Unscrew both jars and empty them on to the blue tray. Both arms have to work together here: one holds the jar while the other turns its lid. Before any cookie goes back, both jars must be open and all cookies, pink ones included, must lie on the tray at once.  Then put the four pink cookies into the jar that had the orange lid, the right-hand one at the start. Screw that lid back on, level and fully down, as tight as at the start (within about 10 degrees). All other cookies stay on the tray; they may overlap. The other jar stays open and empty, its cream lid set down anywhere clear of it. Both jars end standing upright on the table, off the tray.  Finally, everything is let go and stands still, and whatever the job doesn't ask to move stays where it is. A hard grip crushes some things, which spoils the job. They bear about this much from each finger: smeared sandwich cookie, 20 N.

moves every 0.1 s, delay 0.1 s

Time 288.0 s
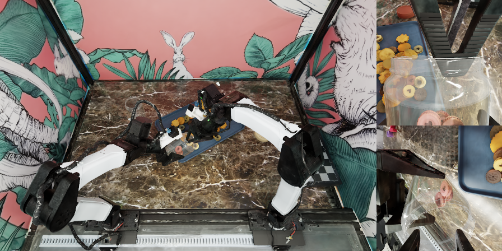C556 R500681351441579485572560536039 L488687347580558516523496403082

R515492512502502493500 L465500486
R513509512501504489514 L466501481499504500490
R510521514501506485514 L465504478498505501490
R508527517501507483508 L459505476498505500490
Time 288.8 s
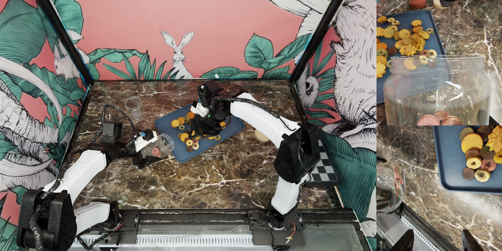C556 R505683355455589491583546530053 L465687344578559521527499404082

R505550523502514472500 L488499482498505498490
R507537520503512478500 L499496485499506497490
R508532518503511479500 L502494489499505497490
R508528517504510481500 L501493493499503497490
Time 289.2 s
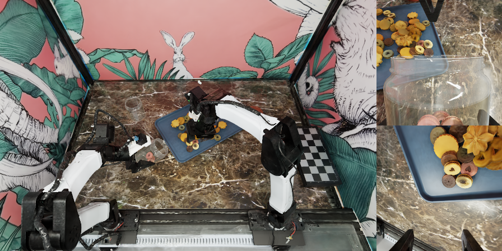C556 R506694358474596494594527523053 L460688341578560518525497403082

R506529516503510481500 L502493494499502497490
R507527512502508484500 L502493496499502496490
R508525510501507485500 L501493496499502496490
R508521509502506486500 L501494497499501497490
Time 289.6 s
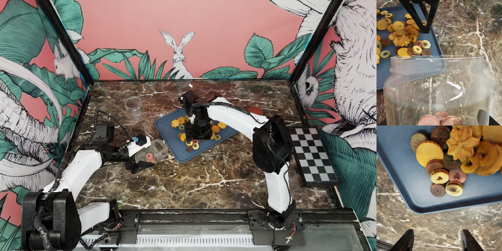C556 R506700361486599497598515516053 L460688340579559517523497403082

R506519509502505487500 L501496497
R506520507501505488500 L501499498
R507519507501505488500
R507517507501504490500
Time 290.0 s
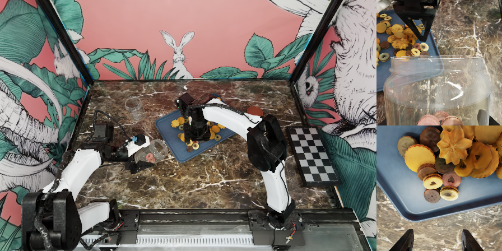C556 R507703361493600498599507512053 L461687339580558516522495403082

R507517506501504490500
R506517506501503490500
R506515506501503491500
R506513505501502492500
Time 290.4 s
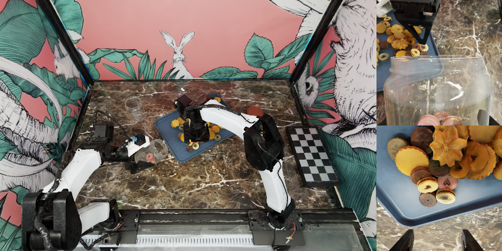C556 R507705362497600499599503510053 L461687339580558516522495403082

R506511505501502493500
R506510505500501493500
R506510505500501493500
R506510505500501494500
